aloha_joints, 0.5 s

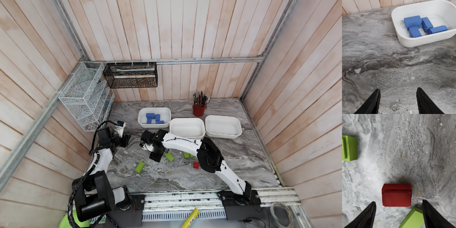R joints 61 138 120 -62 -1 -6, 244 139 45, 6 16 -99, 92 -39 0, 66. L joints 17 73 38 -9 25 22, 347 334 126, 74 -22 -63, -29 -96 0, 51. Camera -121 48 897, 63 0 -78, -3 -100 -2
[0.295, 1.278, 0.660, -0.158, 0.436, 0.393, 0.54, 1.069, 2.400, 2.094, -1.090, -0.013, -0.096, 0.70]

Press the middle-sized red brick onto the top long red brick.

[0.295, 1.278, 0.660, -0.158, 0.436, 0.393, 0.55, 1.073, 2.425, 2.057, -1.048, -0.007, -0.085, 0.71]
